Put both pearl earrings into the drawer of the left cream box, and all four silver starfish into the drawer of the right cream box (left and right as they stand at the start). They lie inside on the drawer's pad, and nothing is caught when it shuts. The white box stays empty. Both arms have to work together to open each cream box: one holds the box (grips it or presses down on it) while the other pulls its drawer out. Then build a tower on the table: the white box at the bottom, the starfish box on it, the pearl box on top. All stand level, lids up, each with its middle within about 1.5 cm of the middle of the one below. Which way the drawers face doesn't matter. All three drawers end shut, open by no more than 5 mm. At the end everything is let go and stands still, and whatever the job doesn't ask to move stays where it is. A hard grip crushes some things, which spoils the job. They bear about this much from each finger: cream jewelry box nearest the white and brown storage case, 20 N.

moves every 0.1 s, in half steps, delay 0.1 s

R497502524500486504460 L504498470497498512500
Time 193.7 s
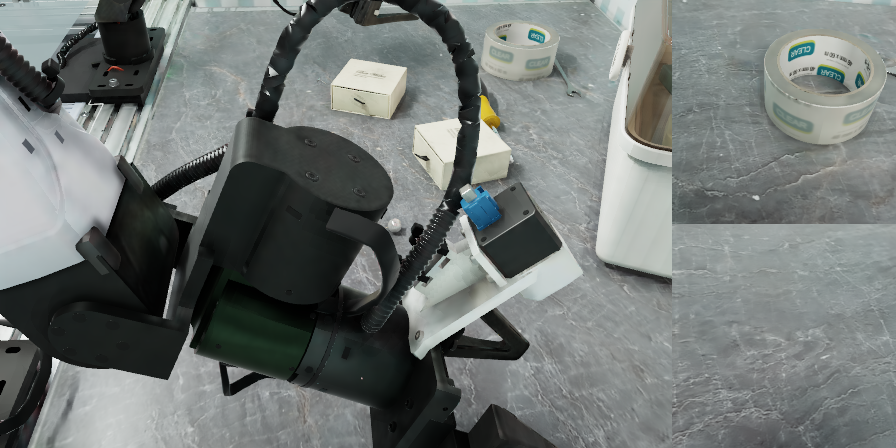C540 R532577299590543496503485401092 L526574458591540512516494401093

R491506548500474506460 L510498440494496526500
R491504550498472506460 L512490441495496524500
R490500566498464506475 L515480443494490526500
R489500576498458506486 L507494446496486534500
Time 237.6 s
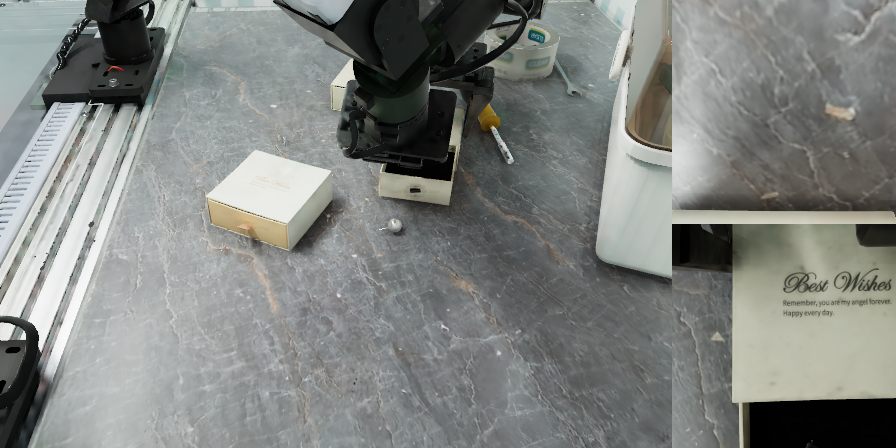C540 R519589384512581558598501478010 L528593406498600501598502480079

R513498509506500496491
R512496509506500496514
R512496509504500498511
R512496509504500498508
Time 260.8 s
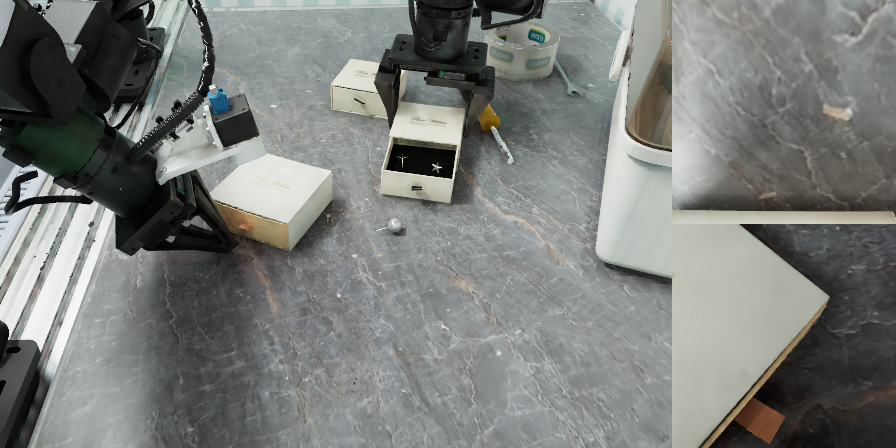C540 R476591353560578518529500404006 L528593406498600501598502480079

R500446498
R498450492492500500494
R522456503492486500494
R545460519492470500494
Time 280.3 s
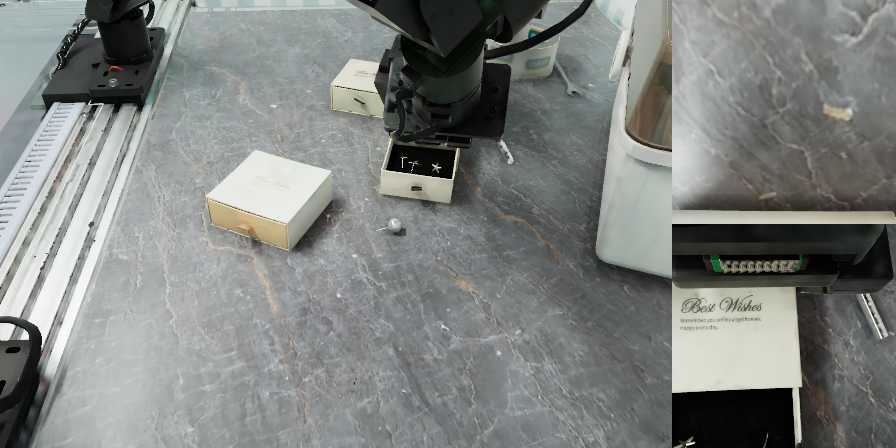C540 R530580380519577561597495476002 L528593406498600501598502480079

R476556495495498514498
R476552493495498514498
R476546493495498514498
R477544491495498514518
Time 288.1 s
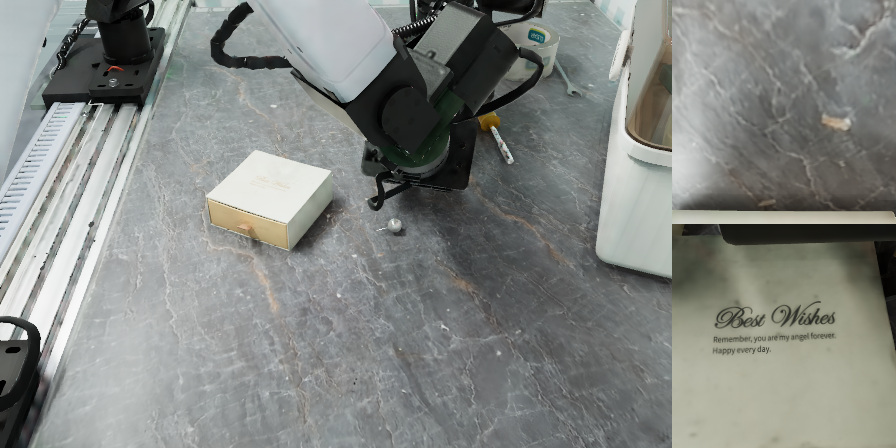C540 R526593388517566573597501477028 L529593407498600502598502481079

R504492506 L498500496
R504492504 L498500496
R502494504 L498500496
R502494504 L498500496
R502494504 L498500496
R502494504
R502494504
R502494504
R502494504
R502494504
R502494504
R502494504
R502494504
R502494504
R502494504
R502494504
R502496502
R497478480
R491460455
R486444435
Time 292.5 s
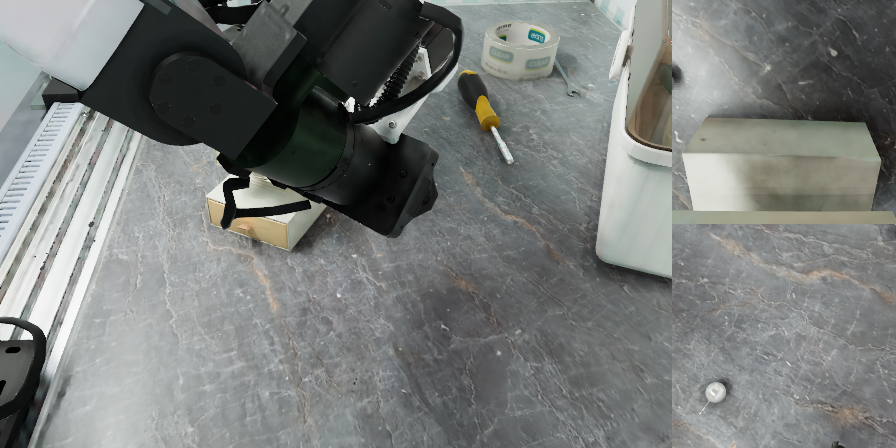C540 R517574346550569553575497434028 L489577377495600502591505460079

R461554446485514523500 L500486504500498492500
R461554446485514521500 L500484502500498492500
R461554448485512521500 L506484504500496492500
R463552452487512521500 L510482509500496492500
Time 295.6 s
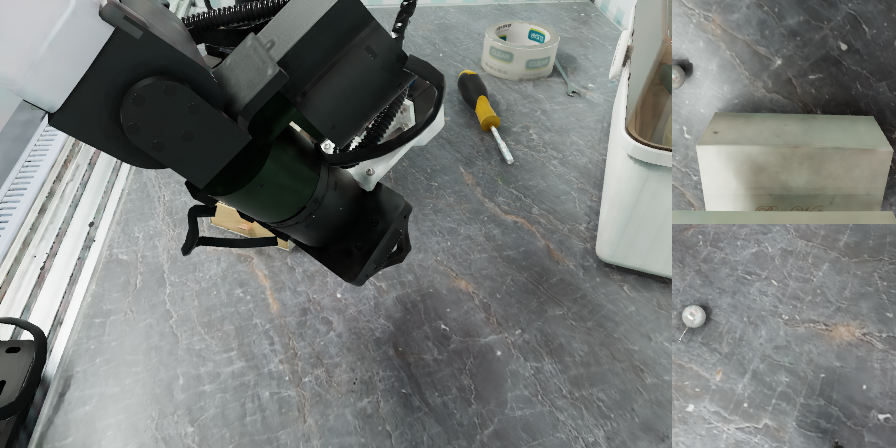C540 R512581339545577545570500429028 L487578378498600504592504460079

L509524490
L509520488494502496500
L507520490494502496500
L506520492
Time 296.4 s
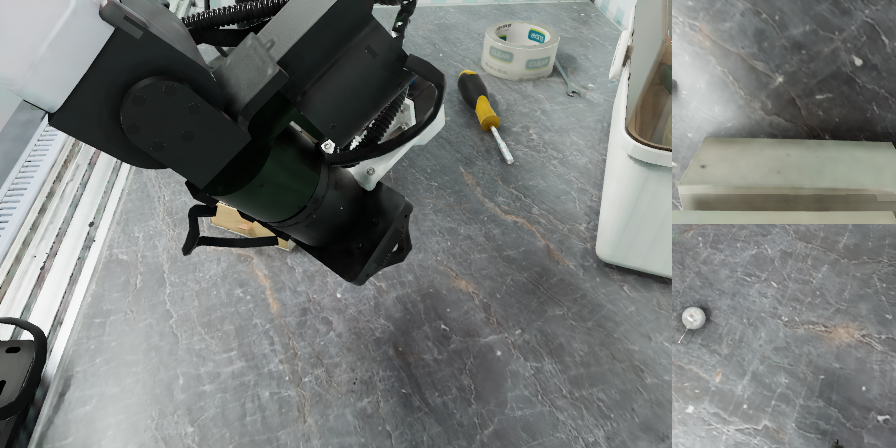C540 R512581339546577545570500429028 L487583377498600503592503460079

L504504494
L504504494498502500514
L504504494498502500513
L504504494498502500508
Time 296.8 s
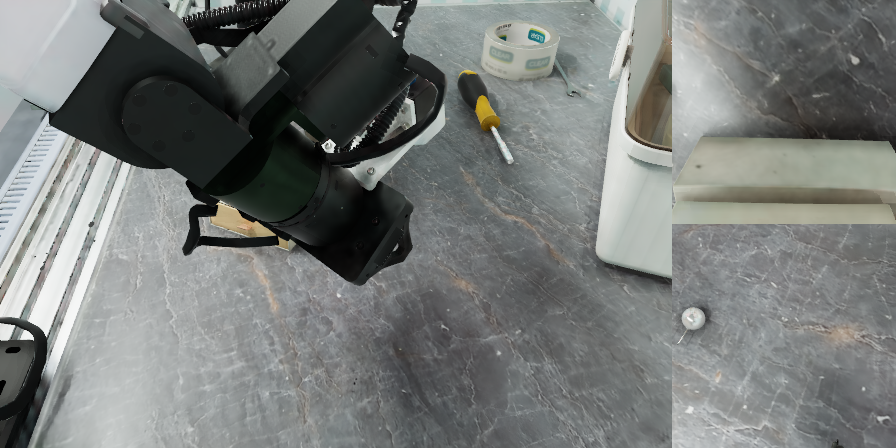C540 R512581339546577545570500429028 L487583377499600503592503460091

L504500494
L502498496
hold
hold
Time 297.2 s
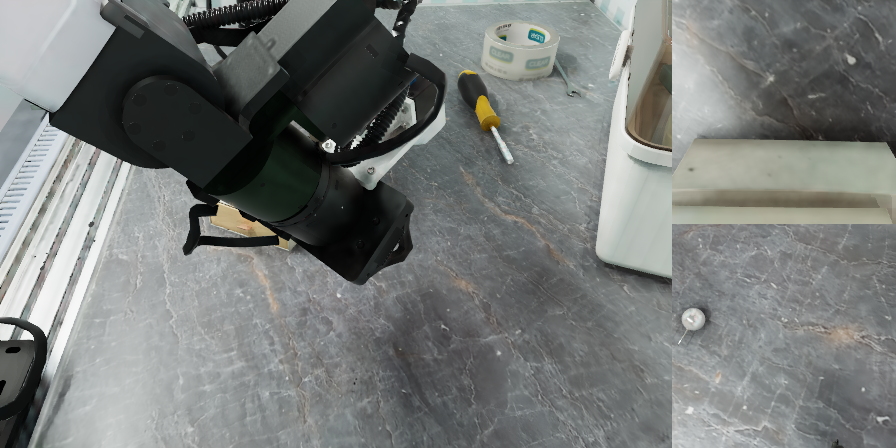C540 R512581339546577545570500429028 L488584377499600503592502460091

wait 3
L496468504
L492440508496500502500
L491430510
L489408513
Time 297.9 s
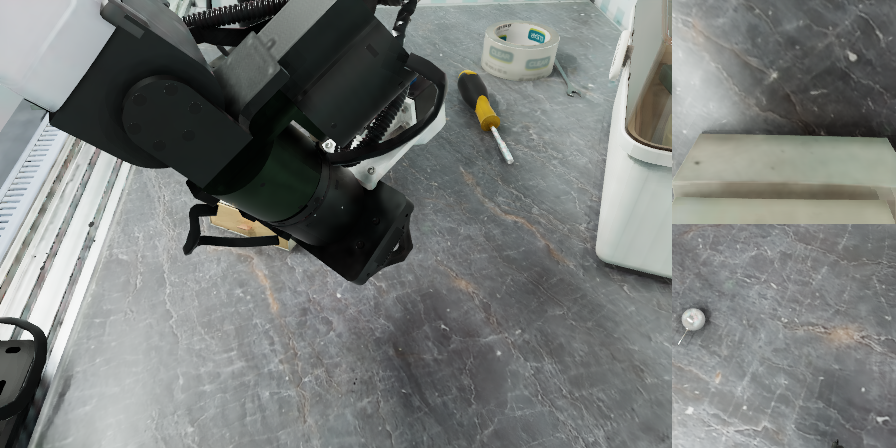C540 R512581339546577545570500429028 L488582377498600502591503460091

L485394519494500500500
L483402519
R503482522500504498500 L496434542
R505464546500506498500 L508468565500498502500
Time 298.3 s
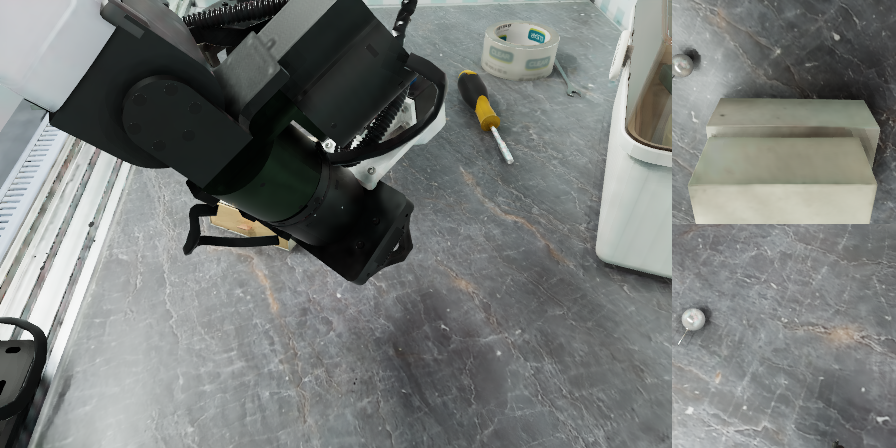C540 R512581339546577545570500429028 L487570378498600499592501460091

R508448565502508498500 L521490581502496502500
R503464544500510500500 L512496565
R494482540498516504500 L513496557
R481496545496518508500 L517494557498502496500
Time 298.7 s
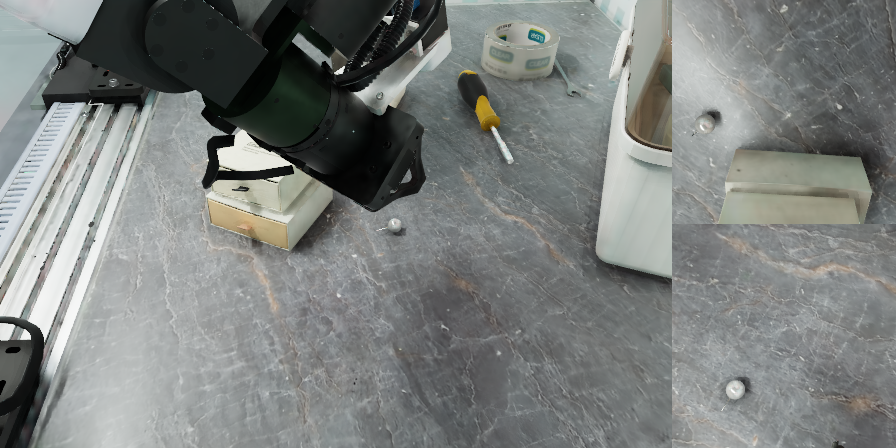C540 R515571349550572548571498429028 L492570389496600501593504464091

R478488565498518506500 L524496568
R487488543500516504500 L521492551498500494500
R488494539500520502500 L523494549498502494500
R479506545498522502500 L525496554498504494500
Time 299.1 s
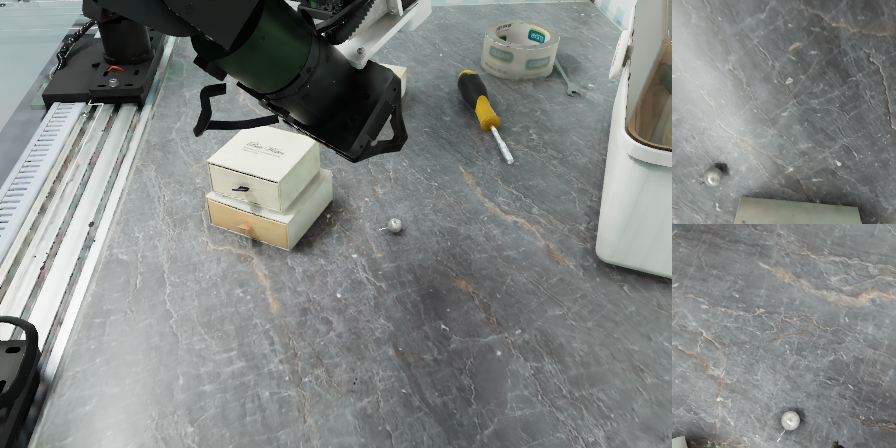C540 R512568360551572547569499428028 L495571398495600501594505466091

R468508564498522500500 L528498568498502494500
R477502547500520500500 L525494556498500494500
R486498541502524496500 L525494552498502492500
R487494547504524494500 L525496554500504492500
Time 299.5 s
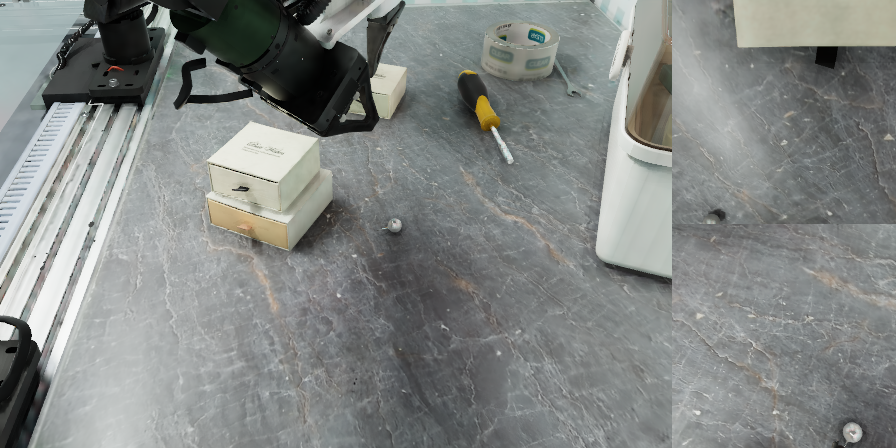C540 R507569370552573544565499424028 L500573408495600500594505467091

R478496567504524492500 L528498566500504492500
R483496551504518494500 L523494555500502492500
R487494547504522492500 L525496556500502492500
R487492551504524492500 L527496558502504492500
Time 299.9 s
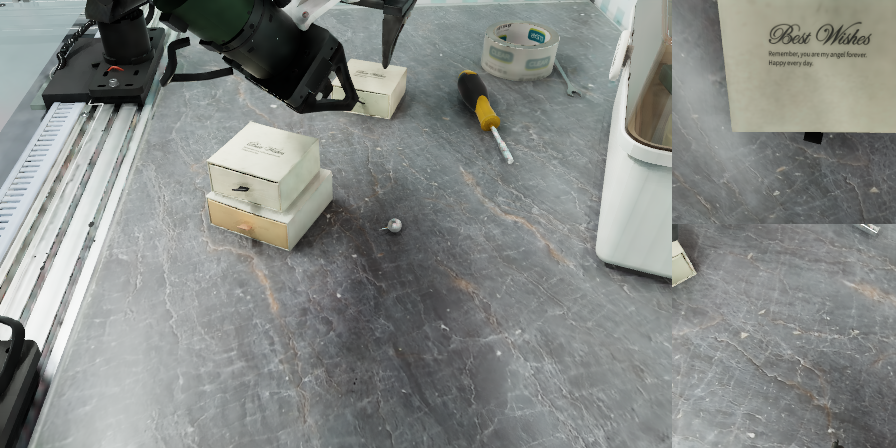C540 R502570380555572542563498422028 L504575417495600500595505468091

R478492567504524492500 L532500568502502492500
R479496547502518494500 L523498555502502494500
R482504539502522494500 L523504555504502494500
R482510541500524494500 L525510558506504496500
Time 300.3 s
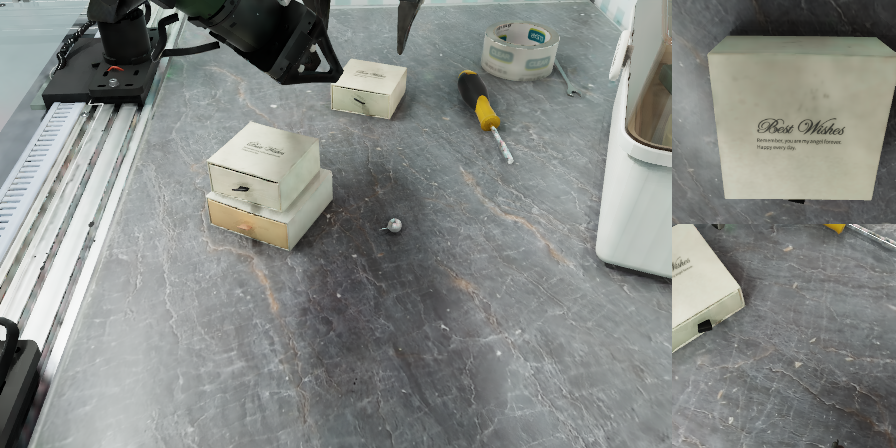C540 R498569392559569542558499419028 L509575427497600498595502470091

R476514559498524492500 L530516570506502496500
R476512541498518494500 L525514558506502498500
R480522531498518494500 L516510533506504498500
R486534529498520494500 L508502508506506496500
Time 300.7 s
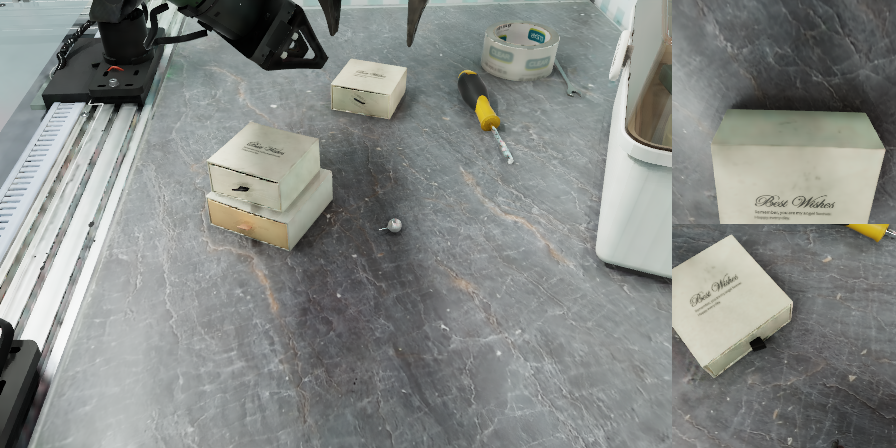C540 R494570403562567540555500416028 L512577435497600499596503471091

R486544541498520494500 L506498500504506496500
R482540531496516494500 L506498500504504496500
R485536521498514494500 L504498500504504496500
R493528514500514492500 L504498500
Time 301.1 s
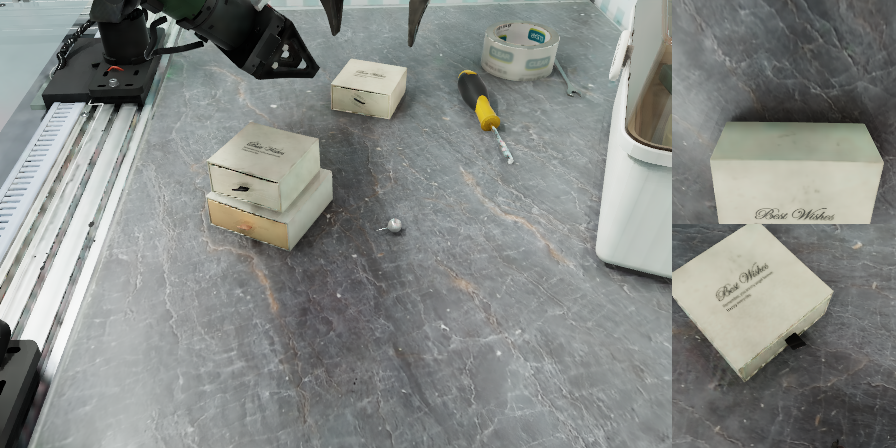C540 R492577410564567537551499414028 L512577436497600499595502470091

R497528514500514492500
R495528512500512494500
R493520512500512494500
R496514508502510494500
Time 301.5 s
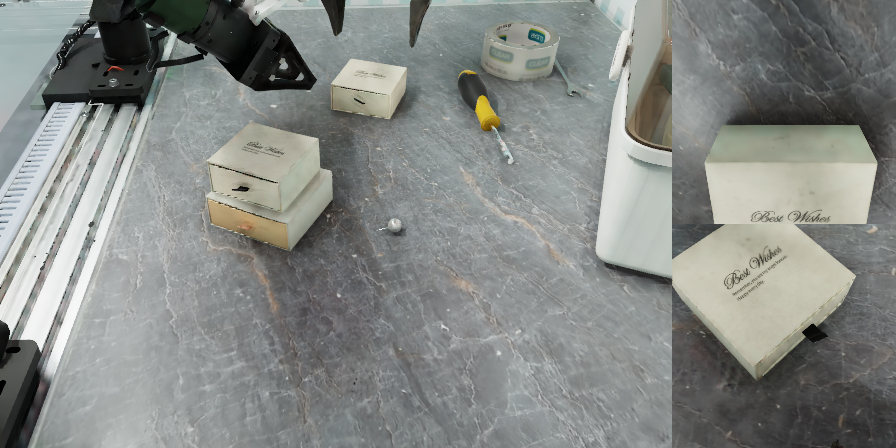C540 R491582413566567534548498412028 L513577436498600500595502469091

R496510508502510492500
R496514504500508492500
R496516506500508494500
R494516506500508494500
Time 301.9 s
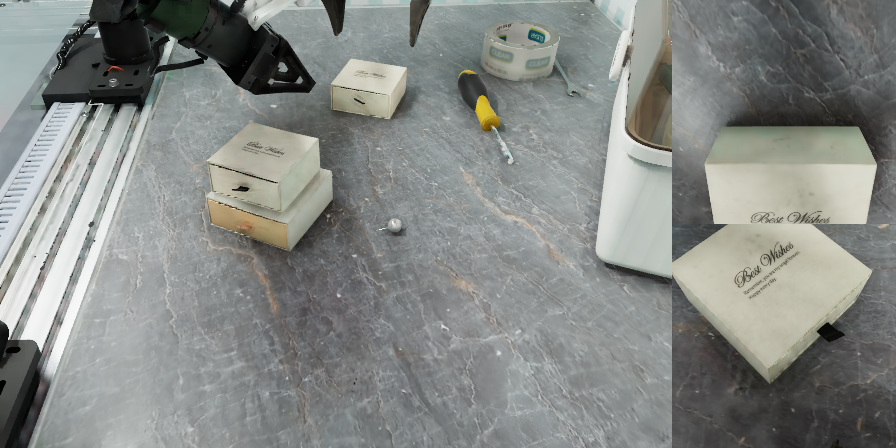C540 R491584415567566534547498412028 L513577436498600501595502469091

R496510502500508494500
R496504500500508494500
R496502496498506494500
R498500496498506494500
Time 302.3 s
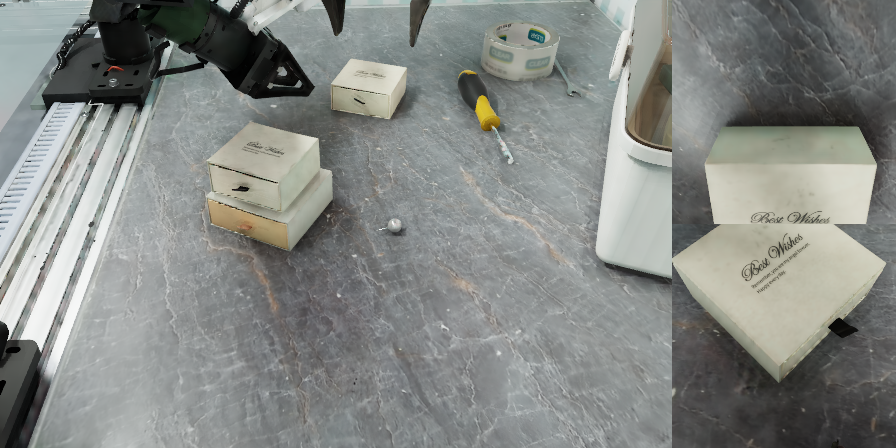C540 R490585416567566534546499411028 L513577436498600501595502469091

R496504494498506494500
R496504494498506494500
R496504494498506494500
R498504494
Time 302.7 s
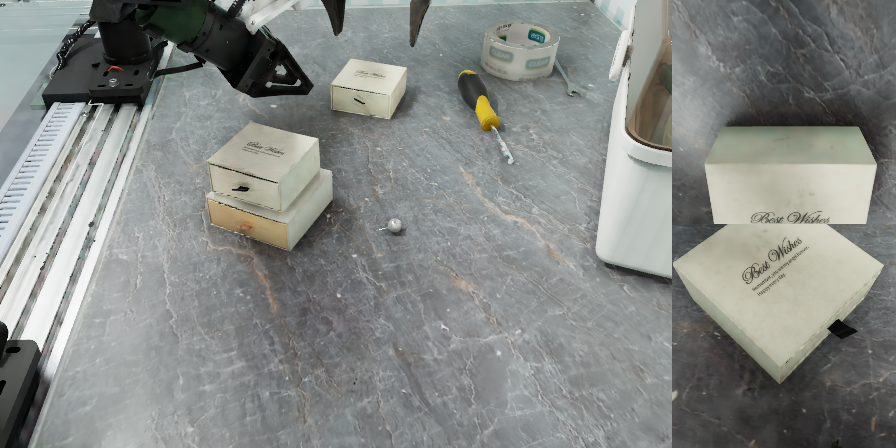C540 R490585416568565533545498411028 L513577436498600501595502469091

R502502494
R502502496
hold
hold
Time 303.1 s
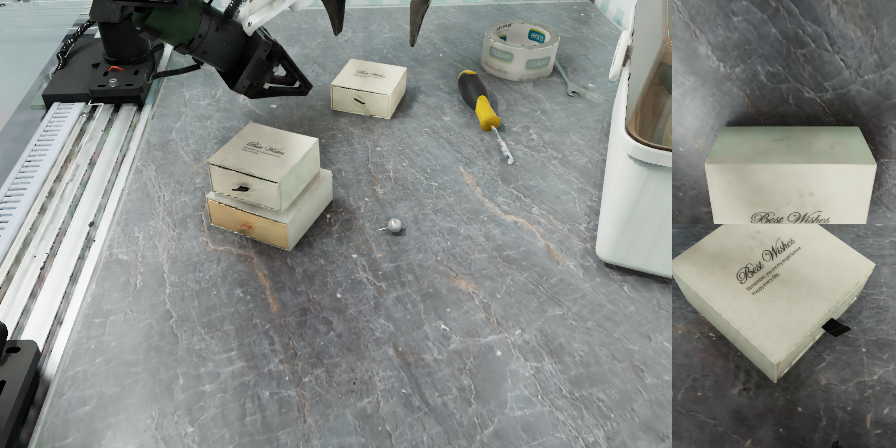C540 R490585416570564532543497410028 L513577436498600501595502469091

hold
L502524500
L502544502
L504556502
L508544500
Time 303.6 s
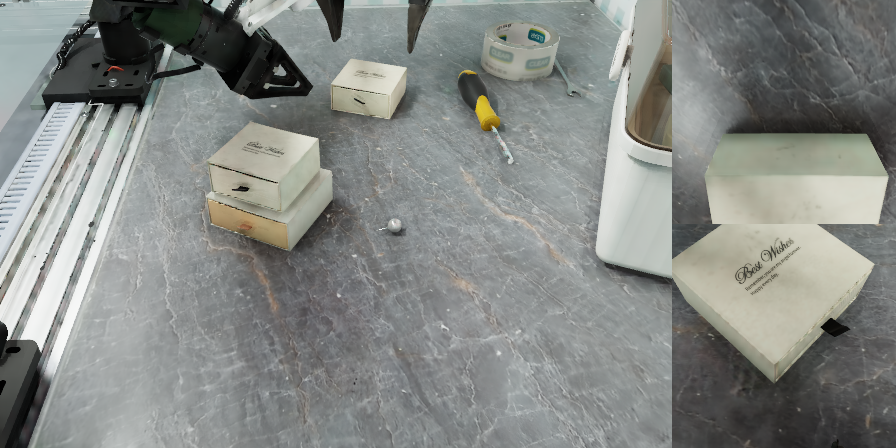C540 R490585416570564532543497410028 L512581436498600501595502469091

L514542501
L512544501
L506550502
L502550502
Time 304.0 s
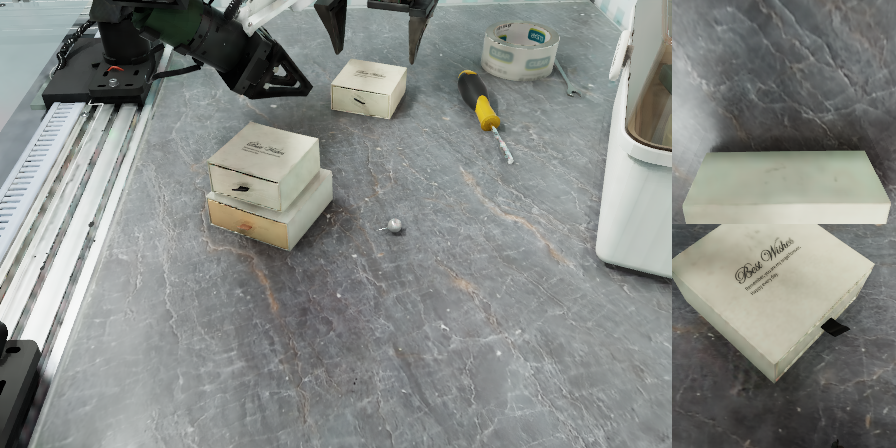C540 R490585416570564532543497410028 L513584436501600500595500469091

L502544502
L502540502
L502540502
L502540502
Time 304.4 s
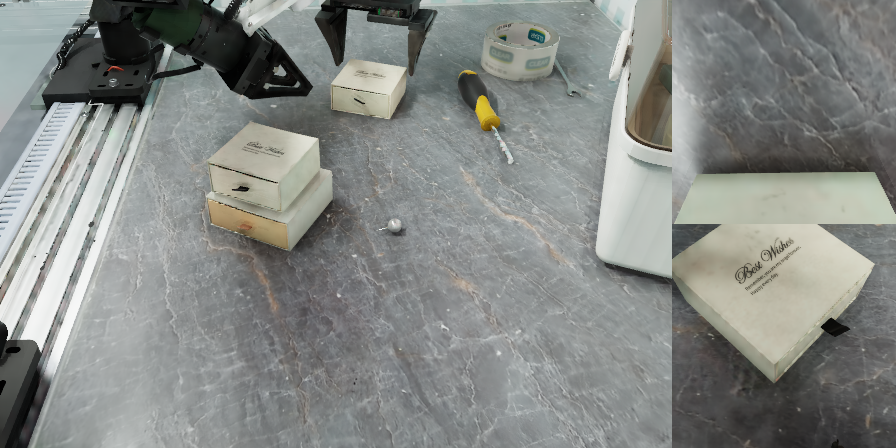C540 R490585416570564532543497410028 L513588436501600500595499469091

L500538502502498506500
L500532502502500506500
L498526504502500506500
L498522504502500506495
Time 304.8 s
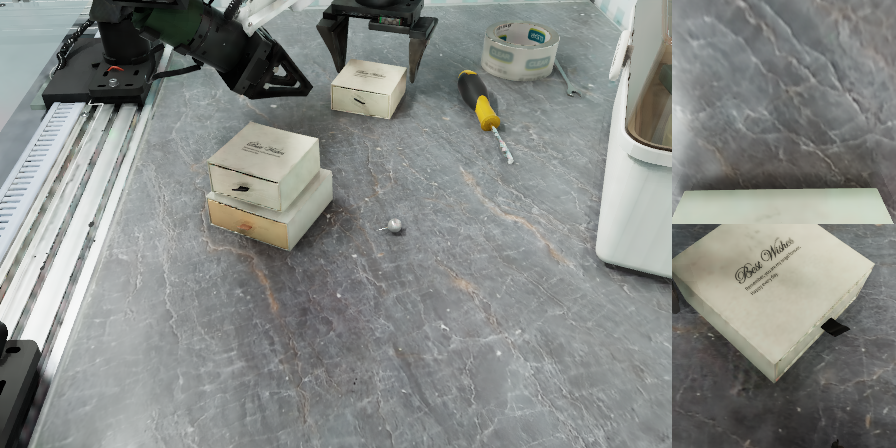C540 R490585416570564532543497410028 L514590436501600500595499469091

L496522504502498506495
L496522504502500506495
L496518504502500506495
L498512504500500504495
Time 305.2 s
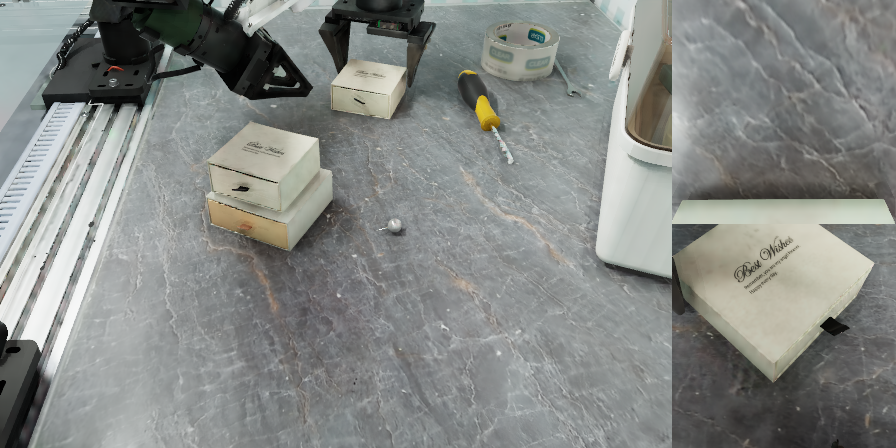C540 R490585415570564532543497410028 L514592436499600501595501469085

L500504502500500502495
L500500500500500500495
L500500500500500500495
L500500500500500500495
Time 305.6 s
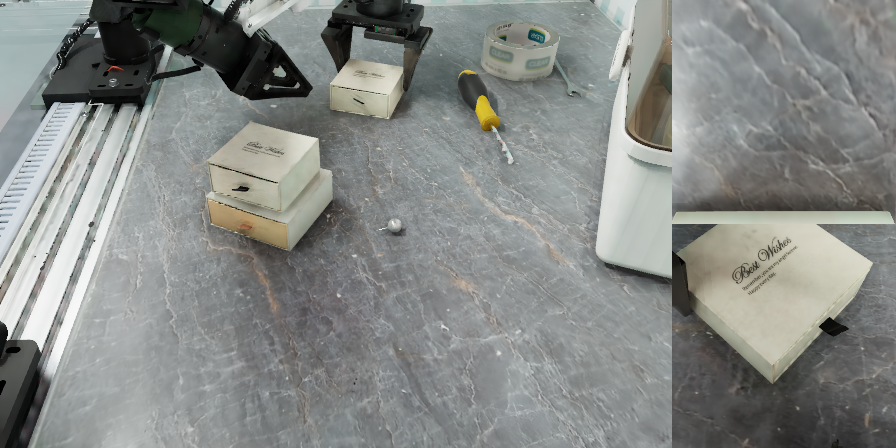C540 R490585415570564532543497410028 L513593436498600501595502469080

L500500500500500500495
L500500500500500500495
L500500500500500500508
hold
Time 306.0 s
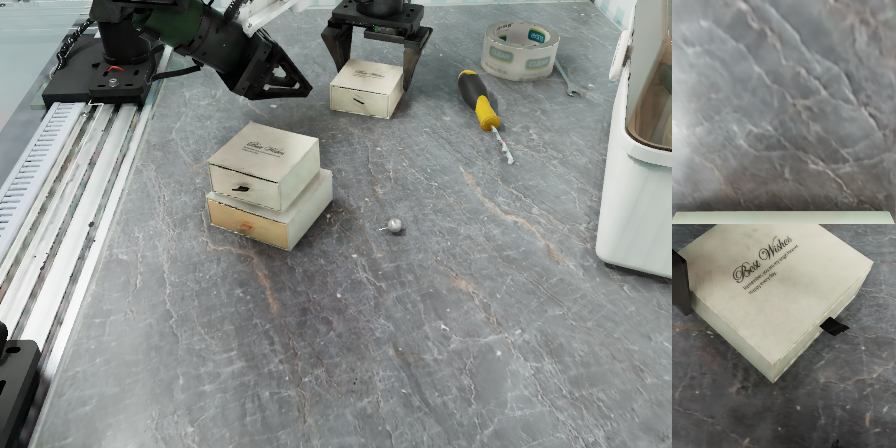C540 R490585415570564532543497410028 L513593436498600501595502469079

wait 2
L500470500
L500440500
L502442498500514500500
L510450495500530496500
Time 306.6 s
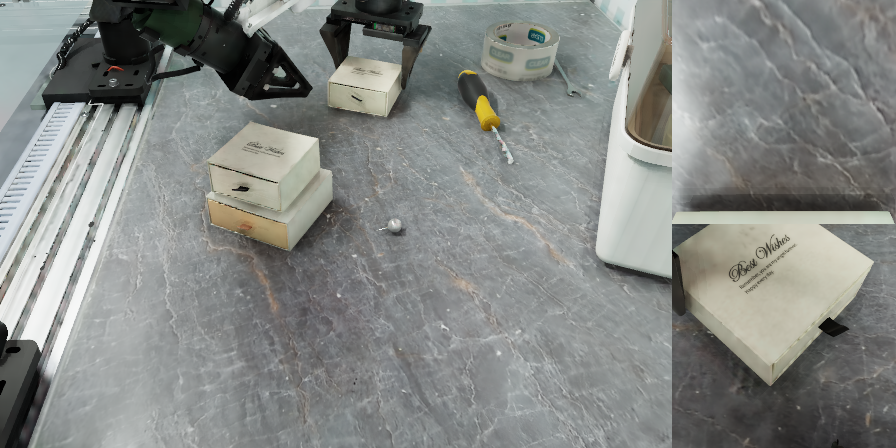C540 R490585415570564532543497410028 L513591436496600501595504468079

L508464492498542496500
L508470494498548496500
L515472491498552494500
L519474489498554494500
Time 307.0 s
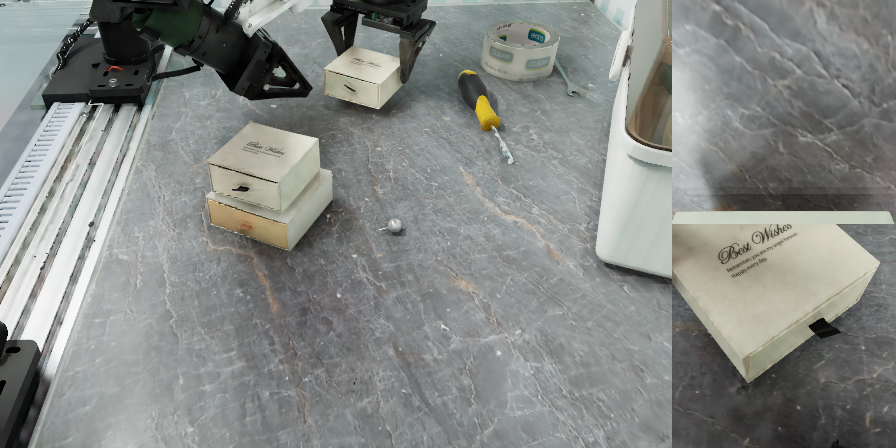C540 R490585415570564532543497410028 L514589436496600501587504452079

L521478485498554494500
L519482485498556496500
L517488485500556498500
L515492487500556498500
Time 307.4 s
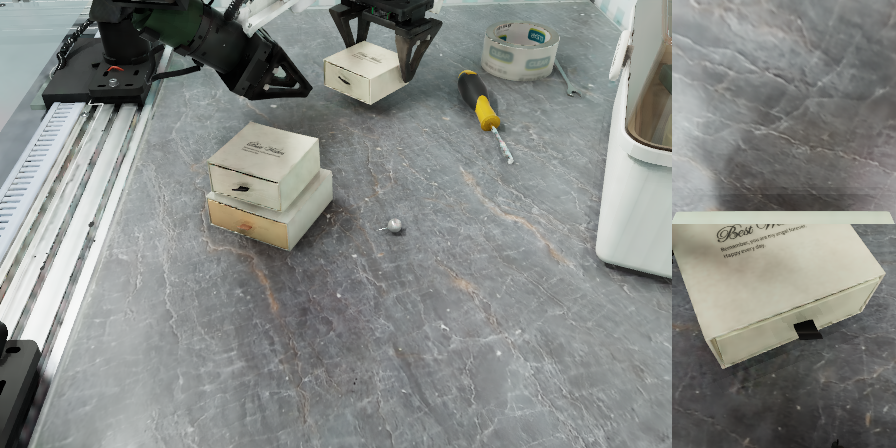C540 R490585415570564532543497410028 L516588434498600501572502431079

L513490487500556498500
L515490489500556498500
L515498491498540496500
L514506493498526496500
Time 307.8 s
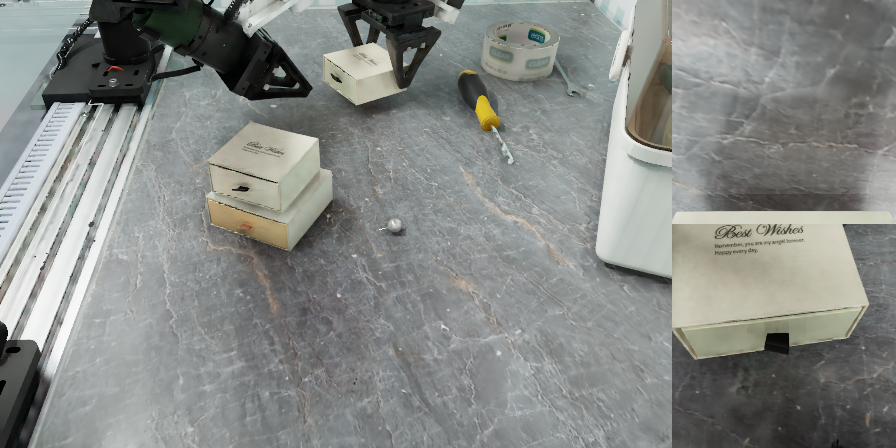C540 R490585415570564532543497410028 L517588433497600501550502414079

L510510495500514496500
L510514495500506496500
L506516494
L504518494
